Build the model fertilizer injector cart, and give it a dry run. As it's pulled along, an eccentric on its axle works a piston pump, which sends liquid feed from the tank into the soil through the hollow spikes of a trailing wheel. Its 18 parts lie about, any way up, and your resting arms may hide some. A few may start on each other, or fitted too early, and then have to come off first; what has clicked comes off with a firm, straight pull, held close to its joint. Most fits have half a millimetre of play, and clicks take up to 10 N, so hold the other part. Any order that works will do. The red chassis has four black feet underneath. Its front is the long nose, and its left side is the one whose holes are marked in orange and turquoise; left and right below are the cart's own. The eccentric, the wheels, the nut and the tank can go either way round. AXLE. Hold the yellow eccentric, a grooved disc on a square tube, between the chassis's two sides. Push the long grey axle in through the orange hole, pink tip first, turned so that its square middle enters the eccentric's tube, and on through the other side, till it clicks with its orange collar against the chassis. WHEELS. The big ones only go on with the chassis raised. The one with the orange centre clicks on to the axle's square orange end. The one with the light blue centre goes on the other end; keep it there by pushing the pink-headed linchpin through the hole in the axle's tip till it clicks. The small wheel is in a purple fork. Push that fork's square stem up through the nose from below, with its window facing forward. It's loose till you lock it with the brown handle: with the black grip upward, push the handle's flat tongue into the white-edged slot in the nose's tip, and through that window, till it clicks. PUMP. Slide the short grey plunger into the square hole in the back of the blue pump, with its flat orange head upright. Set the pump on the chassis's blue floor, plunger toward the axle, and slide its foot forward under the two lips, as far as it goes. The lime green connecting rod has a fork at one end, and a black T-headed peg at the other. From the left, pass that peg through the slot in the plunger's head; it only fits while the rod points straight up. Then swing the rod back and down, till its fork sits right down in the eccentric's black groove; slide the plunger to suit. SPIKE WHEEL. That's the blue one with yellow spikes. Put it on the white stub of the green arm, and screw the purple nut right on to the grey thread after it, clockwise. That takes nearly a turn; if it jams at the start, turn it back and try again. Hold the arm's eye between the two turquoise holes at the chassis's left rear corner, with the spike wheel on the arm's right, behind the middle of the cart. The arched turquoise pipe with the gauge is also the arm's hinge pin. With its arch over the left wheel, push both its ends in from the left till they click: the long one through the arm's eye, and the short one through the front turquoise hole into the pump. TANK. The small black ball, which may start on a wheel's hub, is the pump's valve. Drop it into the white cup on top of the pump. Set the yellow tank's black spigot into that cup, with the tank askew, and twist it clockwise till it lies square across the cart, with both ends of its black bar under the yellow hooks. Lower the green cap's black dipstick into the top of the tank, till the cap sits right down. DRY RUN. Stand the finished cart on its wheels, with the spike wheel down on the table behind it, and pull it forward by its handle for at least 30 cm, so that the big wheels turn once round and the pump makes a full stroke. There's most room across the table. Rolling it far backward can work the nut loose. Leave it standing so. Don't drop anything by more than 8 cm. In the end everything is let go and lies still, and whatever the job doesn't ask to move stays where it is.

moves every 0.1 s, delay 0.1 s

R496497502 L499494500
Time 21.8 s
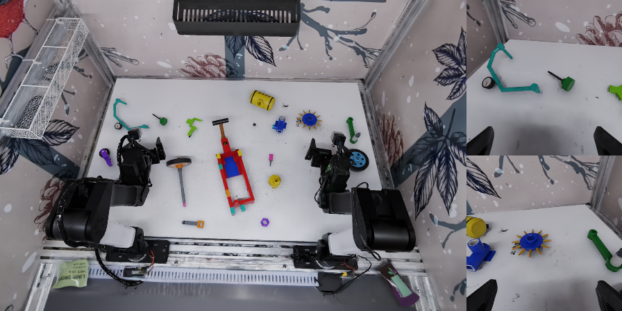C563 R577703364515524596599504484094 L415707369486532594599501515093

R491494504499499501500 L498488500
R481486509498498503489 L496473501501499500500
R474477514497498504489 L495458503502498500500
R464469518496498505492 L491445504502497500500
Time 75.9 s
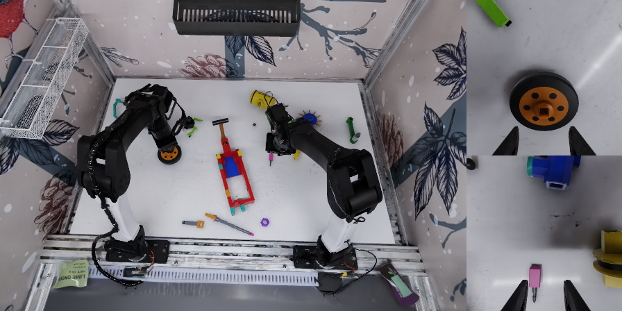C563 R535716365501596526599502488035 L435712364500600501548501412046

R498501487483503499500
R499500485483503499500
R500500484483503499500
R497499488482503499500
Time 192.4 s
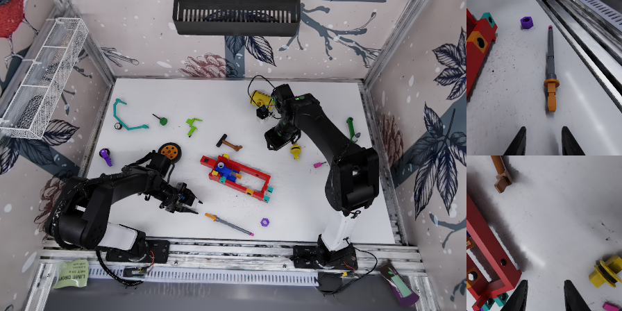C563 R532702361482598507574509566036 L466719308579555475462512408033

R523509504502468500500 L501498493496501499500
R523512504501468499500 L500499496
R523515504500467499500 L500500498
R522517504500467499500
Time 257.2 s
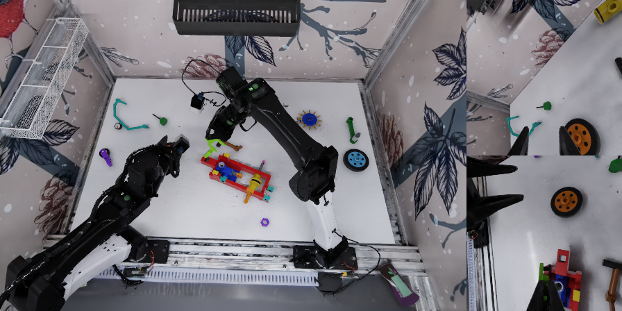C563 R476676353440579491527531591005 L442677353510531595566569471028

R517516487500502479495 L464505509498487502500
R518523487500502478495 L466509509499488501500
R521528486500503476495 L469511509499488501500
R522534486501503474495 L478509507500492501500
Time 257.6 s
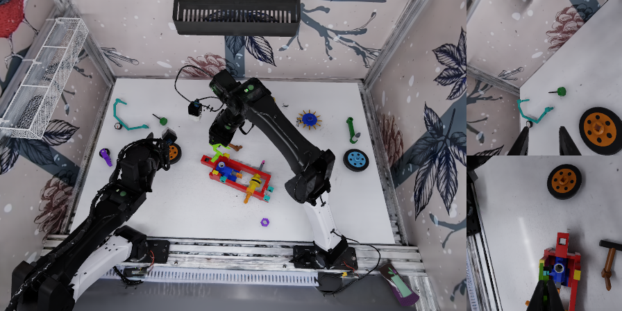C563 R479678348455589494532522592005 L431678357495532595569570480028

R523540484502504473495 L488509503500496501500
R519531489501503479495 L495507500
R518523492503504482495 L497507499
R515513496505504486495 L497508499
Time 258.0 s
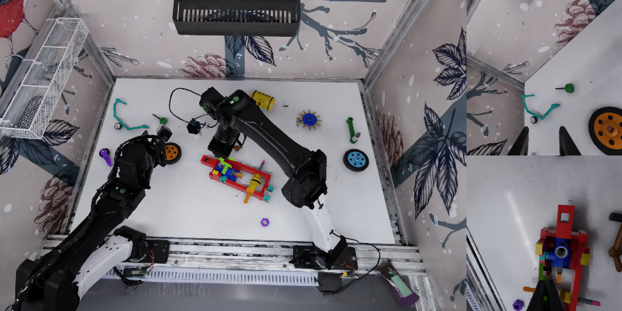C563 R483689344476597494537515592005 L428679358492531595570570483028

R516516494504504485495 L497508498
R513511494504503488495 L497508498
R511507495504502491495 L498505499
R511505497503502492495
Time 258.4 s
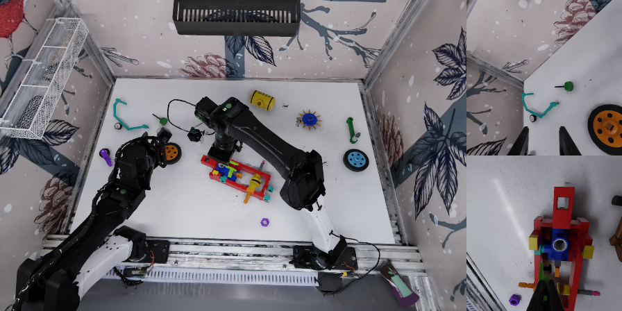C563 R486695341489599496539508592005 L428681358492532594570570483028

R510503497503502493495
R509501497503502494495
R509503495503502493495
R509504495502502493495
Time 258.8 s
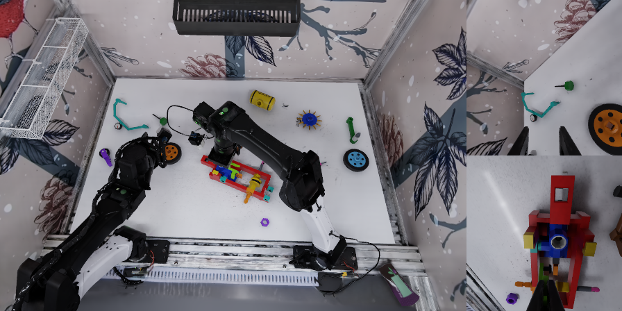C563 R487698341495600498540504591005 L428681358492531595569570483028

R508502496502502494495
R507500497502502496495
R507499497501502497495
R506498498
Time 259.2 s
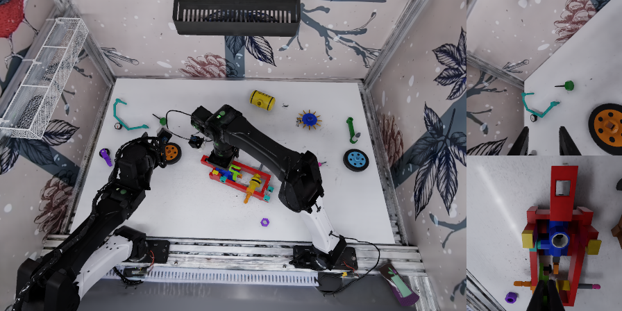C563 R488699340499600499541502591005 L428681358492531595569570483028

R505495498
R505495498
R505495498
R505495498
R504495498
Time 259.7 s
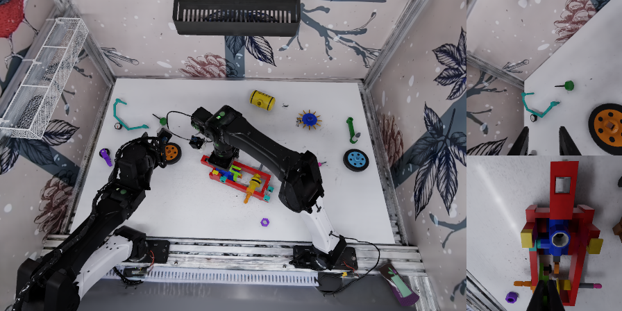C563 R488699340499600499542501591005 L428681358492531595569570483028

R503497498
R503500498
R502501498
R502502498
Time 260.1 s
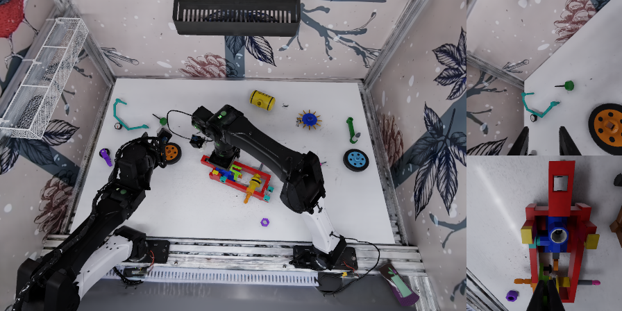C563 R489698340499600499542501591005 L428681358492531595569570483028

R501501499
hold
hold
hold
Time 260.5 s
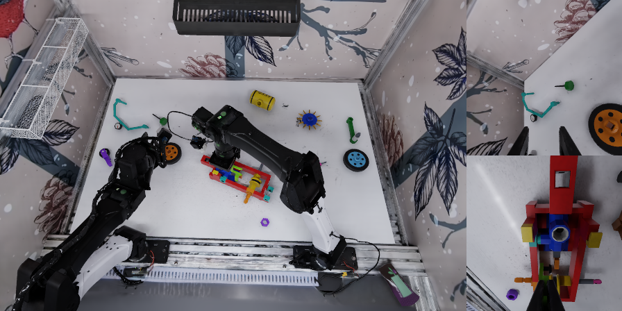C563 R489698339500600499542501591005 L428681358492531595569570483028

R500502501501499499495
R501504501
R501508501
R500510502
R498506504
R496504505502499502495
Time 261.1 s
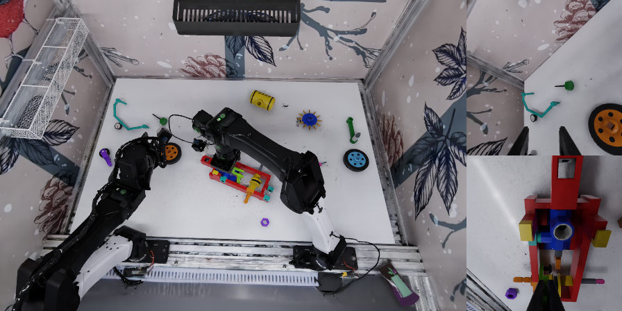C563 R491701338503600498542501591005 L428681358492531595569570483028

R496505506503500502495
R497505505
R497505505
R496504506502499502495
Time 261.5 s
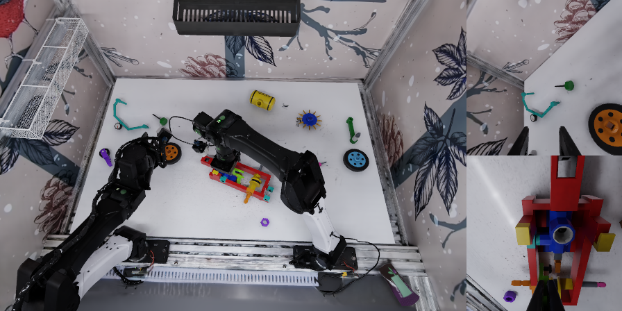C563 R491703338503600498542500591005 L428681358492531595569570483028

R496502506502499502495
R496501505
R497501505
R497501504
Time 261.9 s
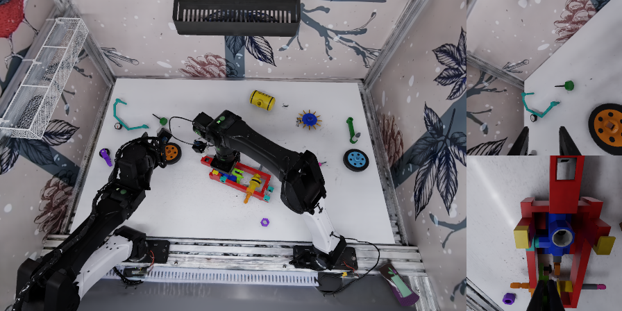C563 R490703339503600499542500591005 L428681358492531595569570483028

R497501504
R497501504
R498501503
R499501503
hold
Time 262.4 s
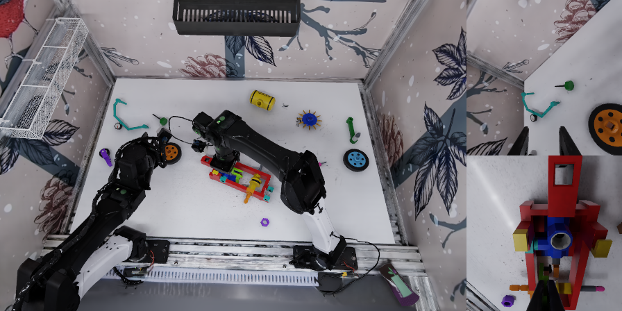C563 R490704339502600500542500591005 L428681358492531595569570483028

hold
hold
hold
hold
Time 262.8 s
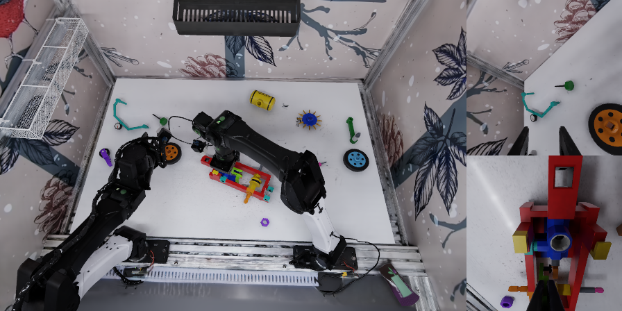C563 R490704340501600500541499591005 L428681358492531595569570483028

hold
R501500501500500501495
R501500502
R501500502
R501498504
R502498505
R502498505
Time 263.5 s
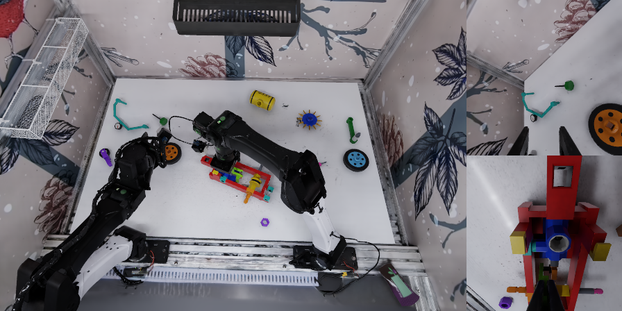C563 R490704340501600500541499591005 L428681358492531595569570483028

R502498506
R502497508
R502497509
R502497509
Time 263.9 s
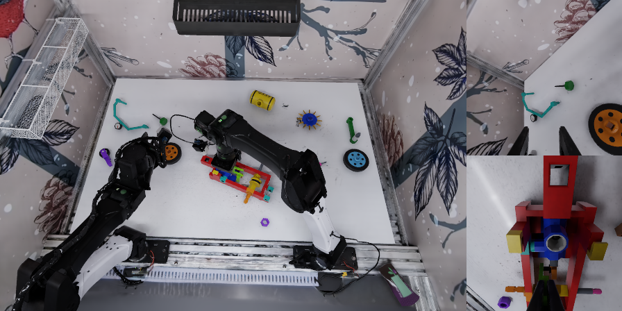C563 R491704341501600499540500591005 L428681358492531595569570483028

R501499507
R500500504
R499500502
R499500502
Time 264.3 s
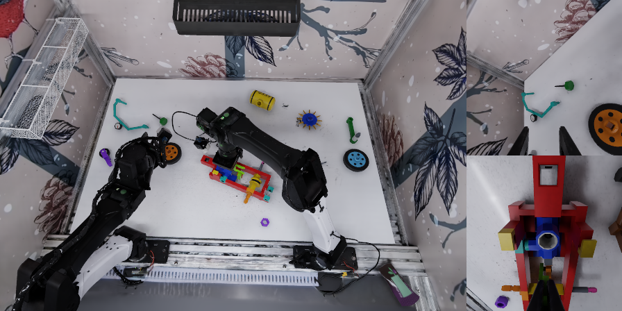C563 R491703343500600500541500591005 L428681358492531595569570483028

R499500502
hold
hold
R500503500
R500503500
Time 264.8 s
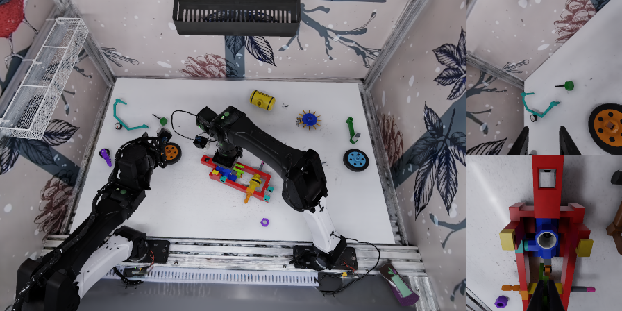C563 R491703343500600501541499591005 L428681358492531595569570483028

R500503500
R500503500
R500503500
R500502500
